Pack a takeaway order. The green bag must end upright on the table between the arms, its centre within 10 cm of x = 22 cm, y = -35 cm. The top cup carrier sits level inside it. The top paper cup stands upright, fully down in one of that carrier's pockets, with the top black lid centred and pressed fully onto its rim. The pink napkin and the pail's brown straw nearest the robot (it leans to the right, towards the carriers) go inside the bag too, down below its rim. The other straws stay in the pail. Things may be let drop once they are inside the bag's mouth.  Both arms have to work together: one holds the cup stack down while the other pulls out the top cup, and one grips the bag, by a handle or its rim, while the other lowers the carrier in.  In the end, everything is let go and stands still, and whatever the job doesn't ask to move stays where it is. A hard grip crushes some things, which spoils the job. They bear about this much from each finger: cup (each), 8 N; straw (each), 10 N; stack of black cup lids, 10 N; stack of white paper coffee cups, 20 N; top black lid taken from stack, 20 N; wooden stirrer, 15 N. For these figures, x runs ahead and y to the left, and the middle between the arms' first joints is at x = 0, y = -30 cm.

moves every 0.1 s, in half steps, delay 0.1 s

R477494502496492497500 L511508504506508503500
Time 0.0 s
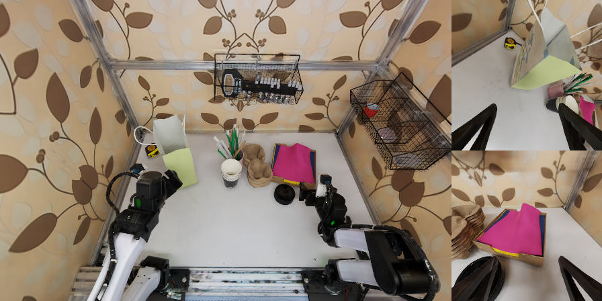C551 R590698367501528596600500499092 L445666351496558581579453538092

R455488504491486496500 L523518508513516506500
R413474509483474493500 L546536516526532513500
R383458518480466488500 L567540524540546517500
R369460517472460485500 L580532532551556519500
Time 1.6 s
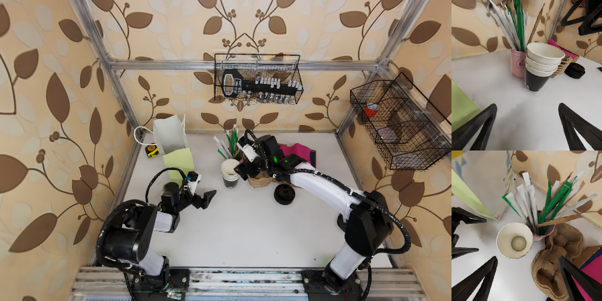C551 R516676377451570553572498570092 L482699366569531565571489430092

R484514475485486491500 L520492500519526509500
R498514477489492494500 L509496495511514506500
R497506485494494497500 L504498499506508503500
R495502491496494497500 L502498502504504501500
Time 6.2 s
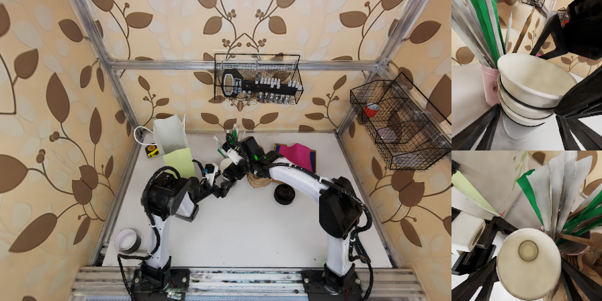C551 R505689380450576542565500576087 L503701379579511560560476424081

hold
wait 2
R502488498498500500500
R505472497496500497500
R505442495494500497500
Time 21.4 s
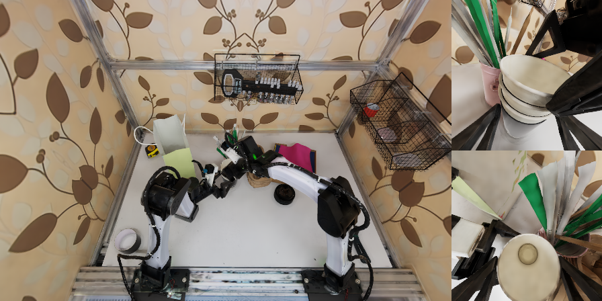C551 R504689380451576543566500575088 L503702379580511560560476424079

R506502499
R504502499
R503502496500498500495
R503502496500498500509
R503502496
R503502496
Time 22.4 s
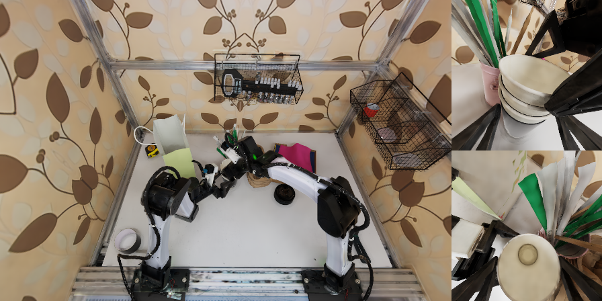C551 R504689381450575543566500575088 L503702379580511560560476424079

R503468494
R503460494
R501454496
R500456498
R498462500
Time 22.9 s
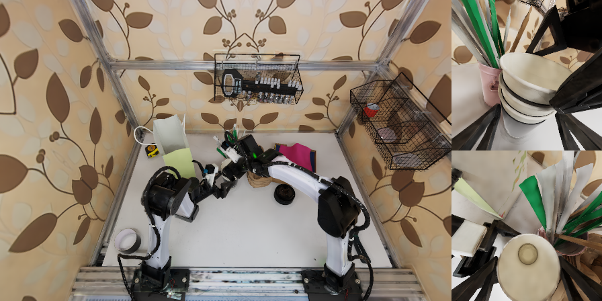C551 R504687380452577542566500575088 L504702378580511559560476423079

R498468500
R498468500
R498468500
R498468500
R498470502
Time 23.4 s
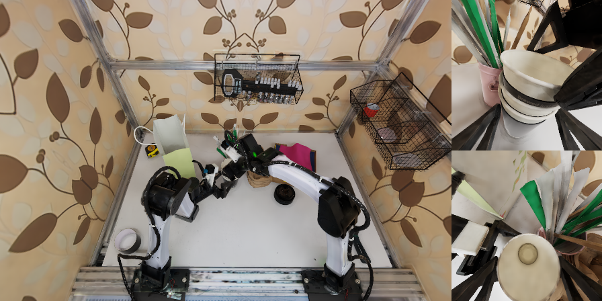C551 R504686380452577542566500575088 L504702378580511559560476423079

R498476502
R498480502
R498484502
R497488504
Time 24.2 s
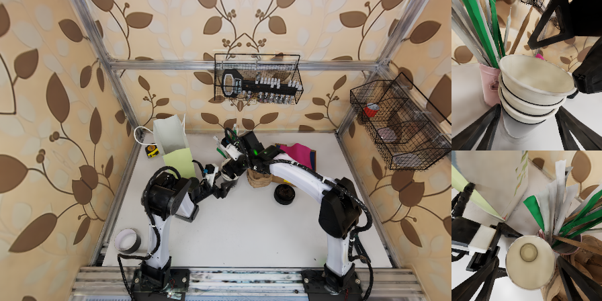C551 R504683380450576542565500576087 L503702379580511559560476424079

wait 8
R502504500
R502504500
R502504500
R502504500
R502506498
R502506498
R502504500
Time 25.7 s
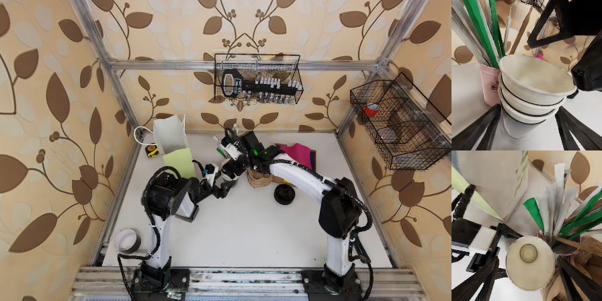C551 R504683380450576542565500576087 L503702379580511559560476424079

hold
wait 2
R500498502500500500506
hold
hold
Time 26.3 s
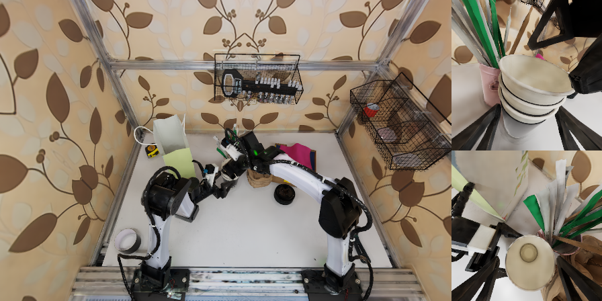C551 R504683380450576542565500576085 L503702379580511559560476424079

hold
hold
hold
hold
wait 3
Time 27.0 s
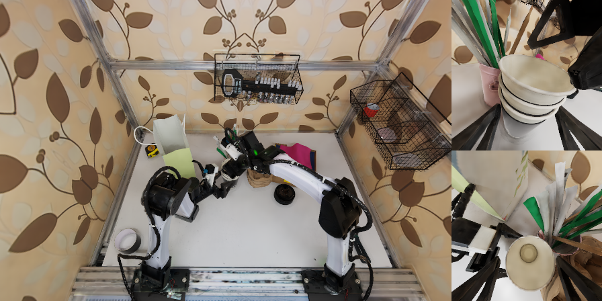C551 R504682380450575543565500576084 L503702379580511559560476424079

R500504498
R502504498
R502504498
R502504498
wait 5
R506504499498502500514
R513504498498502500508
R513504496498500500505
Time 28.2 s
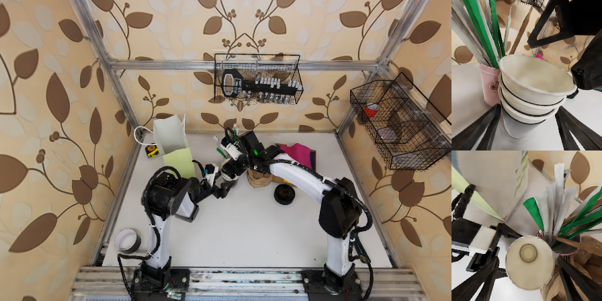C551 R504682380450576543565500576089 L503702379580511559560476424079

R509504495
R506506491
R504512489
R504518489
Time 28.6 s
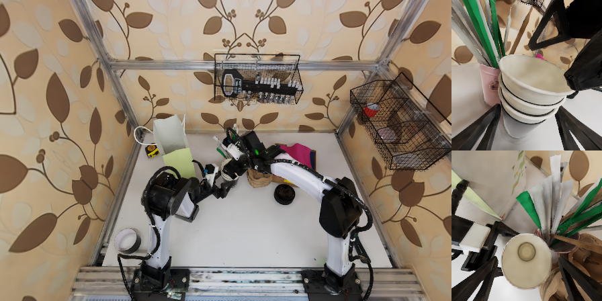C551 R506684380452577542566500575091 L503702379580511559560476424079

R501516492
R496504497505498505500
R491498503505498505500
R486492508507498505500
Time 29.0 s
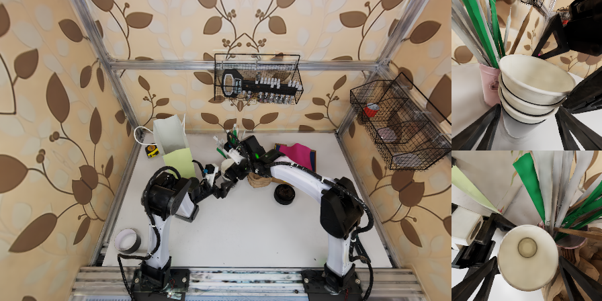C551 R507689379453578540566501575091 L503702379580511559560476424079

R486492508505500505500
R484496509505500505500
R482500511
R482500511
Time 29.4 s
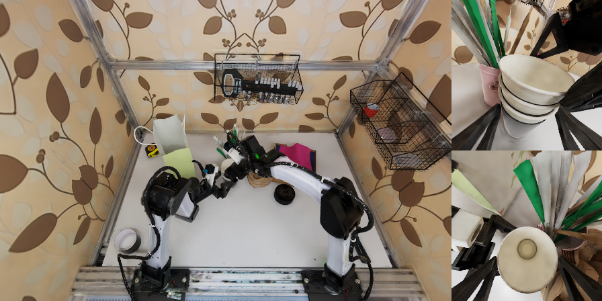C551 R507688379452577541566500575091 L503702379580511559560476424079

R484502509
R486504510
R486504510
R486504508502500502495
R484504507502500502495
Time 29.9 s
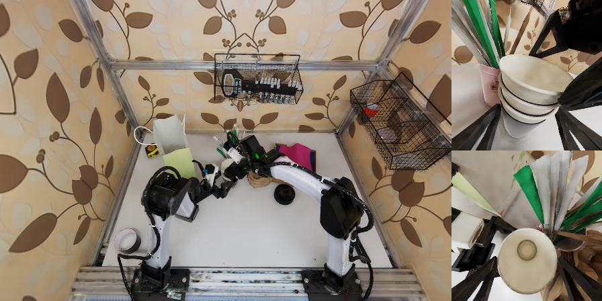C551 R506688380452577542566500575090 L503702379580511559560476424079

R488506508
R493506507
R495506503
R495506503
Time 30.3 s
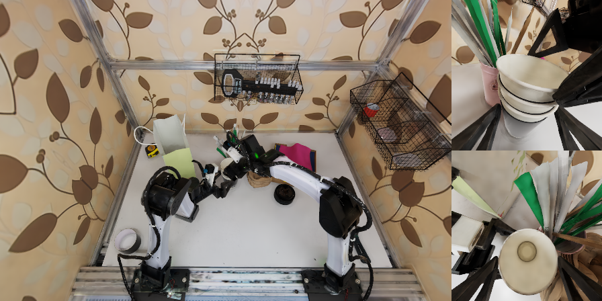C551 R505688381451576543566500576088 L503702379579511560561476424079

R498506502
R498506500
R500506498 L503500496
R501506496
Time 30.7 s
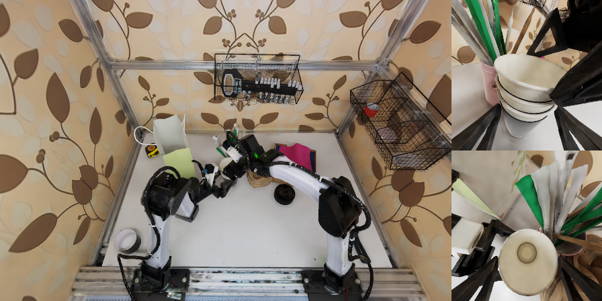C551 R505688381450575543565500576088 L503702379579511561561476425079

R501506496
R501506496
R501506496
R501506496
R501506496
R501506496
R501506496
R501506496
R501506496
R501506496498498500504
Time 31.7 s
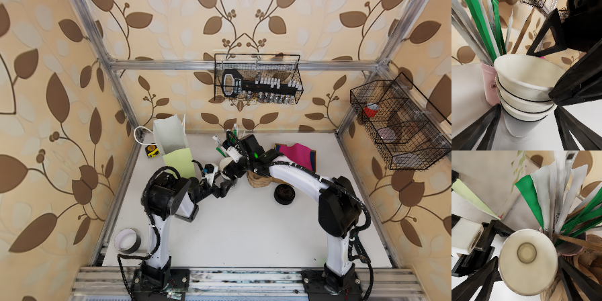C551 R505688381450575543566500575087 L503702379579511560561476424079

R503506496
R503504496
R502496498 L497500506
R502488500 L495500505
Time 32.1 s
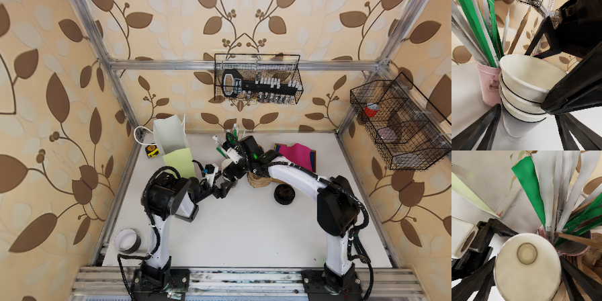C551 R505690381451577542566501575091 L504702378581511558559476423079

R502488500 L495500507
R502488500 L495500505
R502488500 L495500505
R498490502 L497500504
R495492503 L497500504
R493492507
R490492508
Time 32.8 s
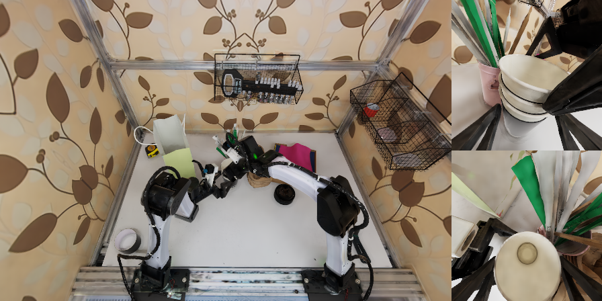C551 R505690381451577542566501575091 L503702379580511559560476423079

R490492508
R490492508
R493496507
R493498507
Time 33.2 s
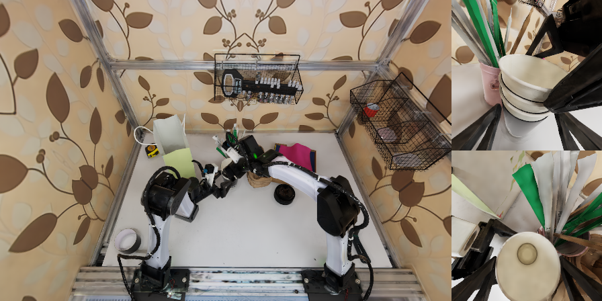C551 R505689381451576542566500575091 L503702379580511560560476424079

R493498507
R493498507
R495500505
hold
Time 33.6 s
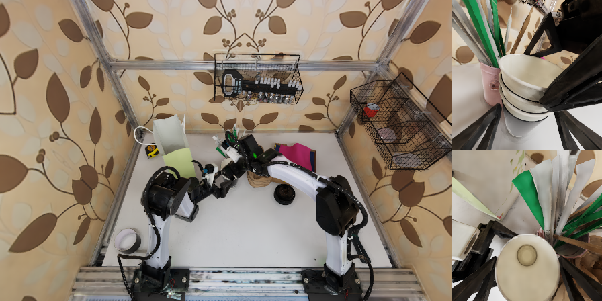C551 R504689382451576543566500575091 L503702379580511560560476424079

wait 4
R500498498
R500496498
R500496498500500498495
R500496500500500500495
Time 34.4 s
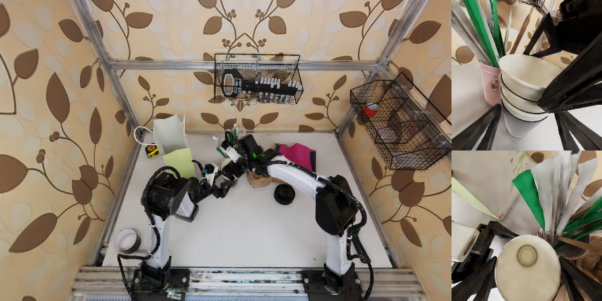C551 R504689382451576542566501575090 L503702379580511560560476424079

hold
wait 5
R500492500
R500484500
R500474500
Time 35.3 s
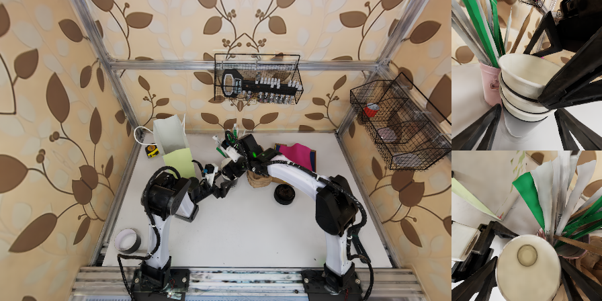C551 R504689382451576542566501575088 L503702379580511560560476424079

R500468500
R502470498
R503474496
R503484496
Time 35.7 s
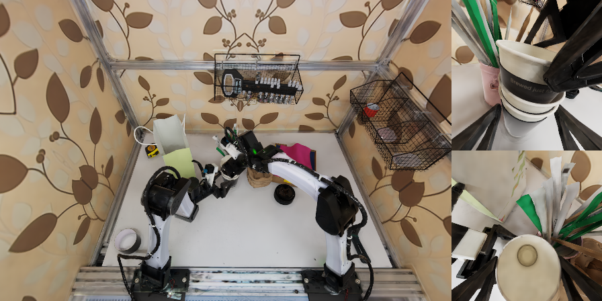C551 R503684383450576542566501576088 L503702379580511560560476424079

R503488496
R503494496
R503496496
R502494498
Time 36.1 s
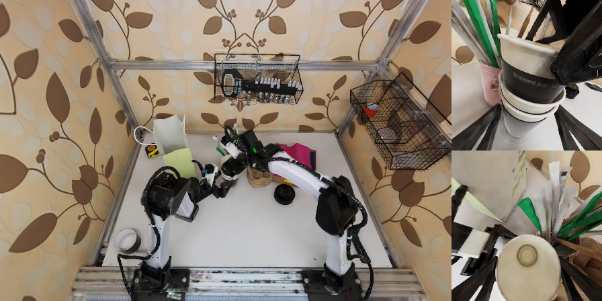C551 R504683382451576542566501576088 L503702379580511560560476424079

R502494498
R500494498
R500494500
R500494500
R500494500
R500494500
R500494500
R500494500
R503478496500500498500
R505462495
R505432493498500498500
R506414489497500495500
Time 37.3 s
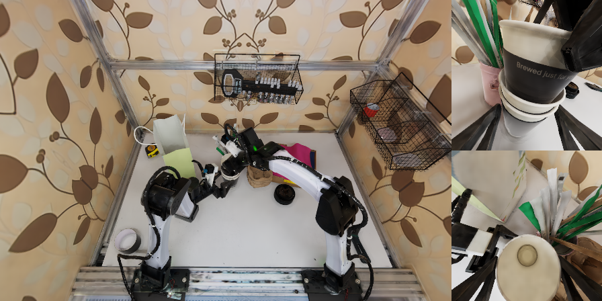C551 R504680382451576542566501576088 L503702379580511560560476424079

R508402489495500495500
R508412489493500493500
R530456477488506488500
R555496467482512485500
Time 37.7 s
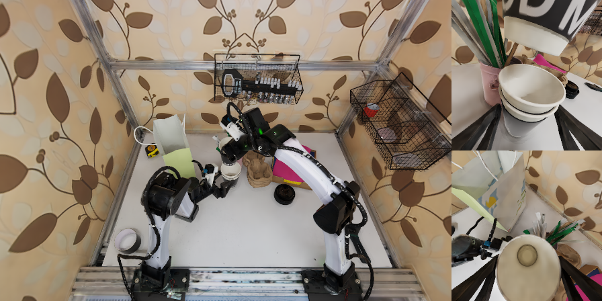C551 R503654383447570547566499576088 L503702379580511560560476424079

R592530453480520484500
R621520446488528490500
R638502445498534498500 L500500500500500500514
R639482462509540506500 L500500500500500500514
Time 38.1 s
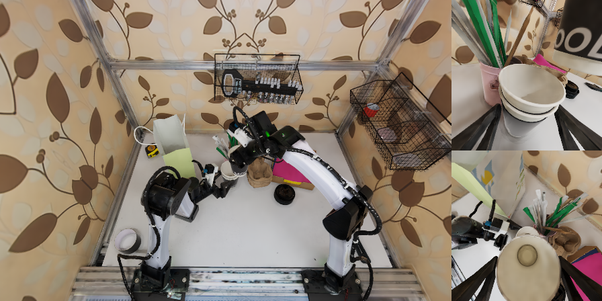C551 R515659373455580541569502572088 L503702379580511560560476424082

R630492476513540506500 L500500500500500500508
R625514484511540506500
R626538486508540503500 L486498489503502509500
R628550486506540501500 L471496479505502519500
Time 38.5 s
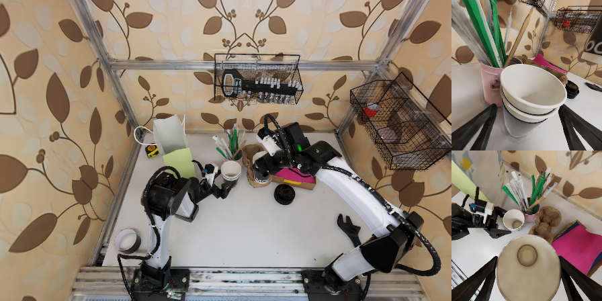C551 R536658365462577551581501559088 L503702379580511560560476424092

R628552486506540501500 L450488463509502532500
R628550488508538501500 L435480454511504541500
R628552486508538501500 L446470452507492540500
R627554484506538501500 L466470449502482537500
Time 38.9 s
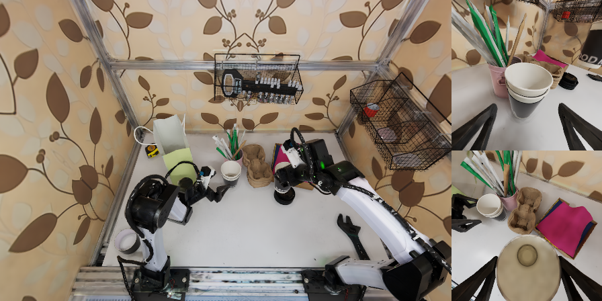C551 R557667360473578557591501542088 L496697373577518561564488424092

R625556482506536501500 L492464452493464529500
R625558480506534501500 L503460458486448522500
R626560478506530499500 L501458470482434519500
R620560477506528499500 L485460481479422517500
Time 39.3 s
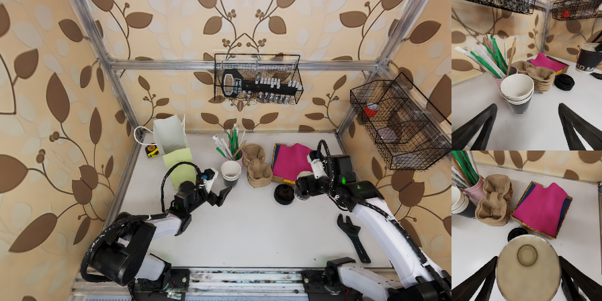C551 R579676355486577562598501521088 L498683362568522570572499431092

R598562483504520499500 L465460502479414517500
R578564485504512499500 L452448516483410515500
R548568494 L436442529487410518500
R527570499506498499500 L427438534491410519500
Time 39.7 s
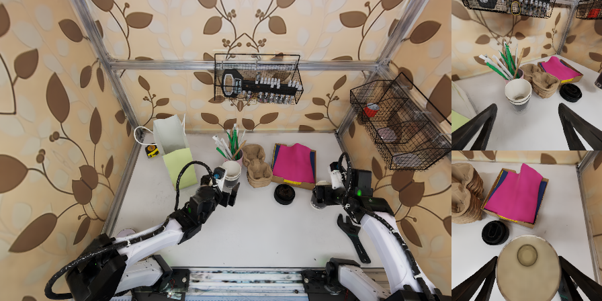C551 R596687351496577563600501506088 L502673359542529586590501456092

R513560504506496499500 L417438544492414521500
R511552506508496499500 L412442551494416523500
R510530510508498499500 L406446559493420527484
R506518509506498499500 L401442564495424528484
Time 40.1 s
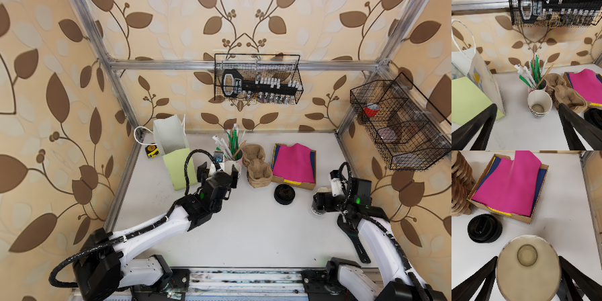C551 R599696350495577563600501506088 L494659366505532595600506493088

R503510509 L396438569497424528478
R503510505 L394434569499426528486
R502514500 L399432565499428528478
R502516498 L401432564497430528485
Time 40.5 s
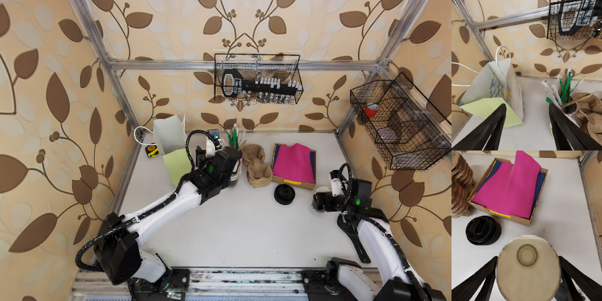C551 R599696351495575566600500507088 L482647379469530590595516527060

R502514498 L414444550497438526485
R502510498 L427458536496448524492
L447482511495466519500
L464496498493478515500
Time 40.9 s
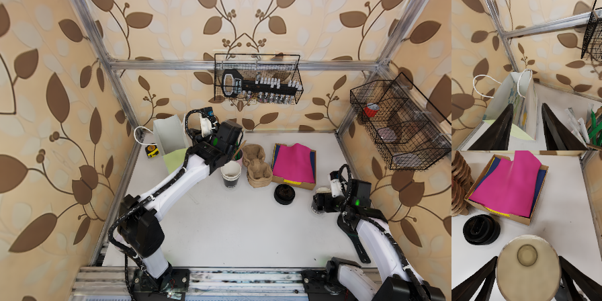C551 R600697351495576565600500507088 L472637389444526578582523552041

L475502492494486511500
L482498497497490508500
L486498500499492506500
L487498502499492506500
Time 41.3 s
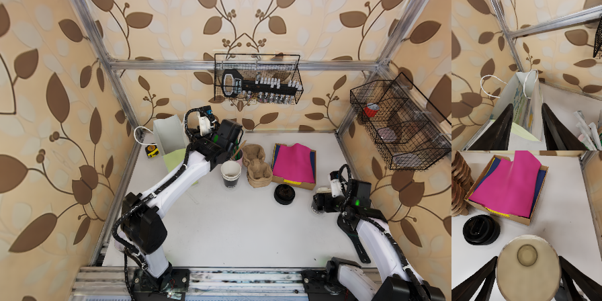C551 R600697351495576565600500507088 L470637388439525575579527555041

L489500502499492504500
L491500503499494504500
L494500499
hold
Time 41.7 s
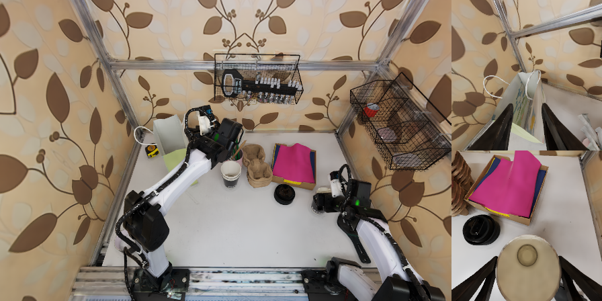C551 R600698351495576565600500507088 L469637389436524573577529557041

hold
hold
hold
R500500500500500500504 L492502511
L482506521
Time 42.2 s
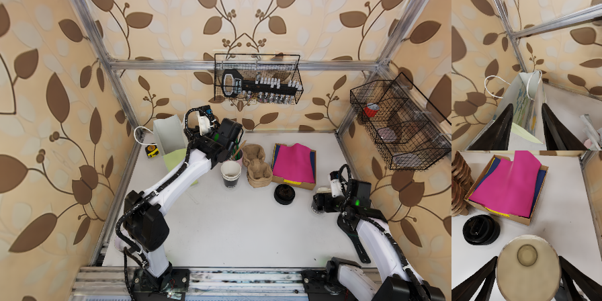C551 R600698351495576565600500507088 L468637389436524573576530558041

L474510534
L473516540
R499486494 L480512541500506498500
R500472488 L487510540501508496500
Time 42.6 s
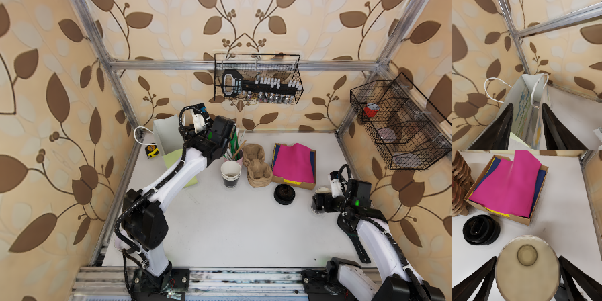C551 R600698351495576565600500507091 L462639393433523570573530561041

R500448478 L491508537501510496500
R501424474 L494512535501510496500
R474424495498498500500 L503516527498510498500
R447444513490496498500 L511514520498510498500
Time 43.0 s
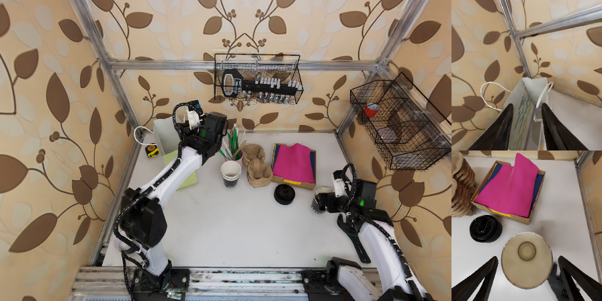C551 R600691349496575566600500507091 L458639397432523570573529561041

R416476536480496498500 L516512515498510500500
R406492550476502498500 L516514513496510499500
R408494563476508496500 L514516513496510499500
R410488569481512495500 L514516511496508499500
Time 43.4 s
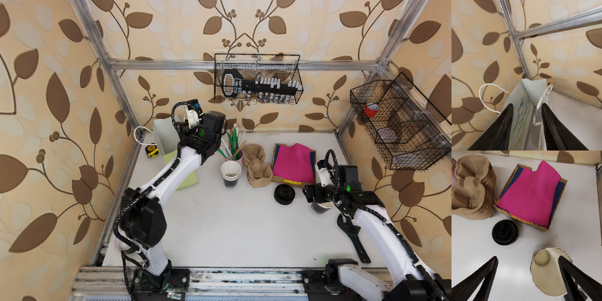C551 R584687355489581558598501518091 L458638398433522571574528561041

R412482574485514495500 L512514510496508499460
R412482574485512495500 L509508508498504500460
R408486571483512495500 L506506503500504500484
R407488569481510493500 L506504503503502494495
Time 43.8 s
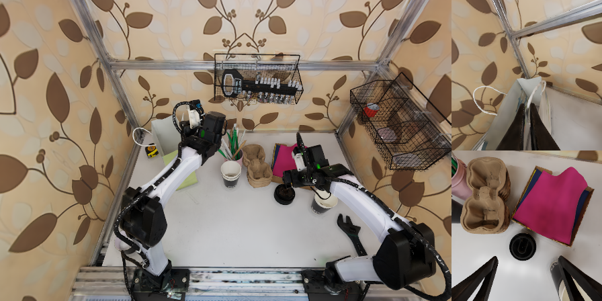C551 R567686368490586550598501519091 L459640399435523572575532558006

R405492564481508493500 L506504503505502493500
R406494560479506492500 L504504501506500491500
R407498557477504492500 L504504501506500491496
R407500555475504490500 L504504501505500493496
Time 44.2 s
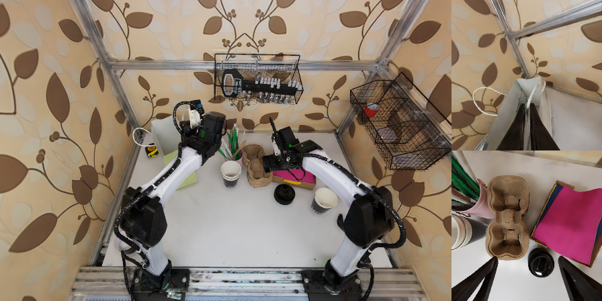C551 R548684382490590543598502520091 L459640399435523572575533557006

R427504536477504490500 L504504501505500493496
R446508517477504490500 L502504500505500493496
R481512491480504488500 L502504502505500493496
R499508482486504489500 L502504502503500492496
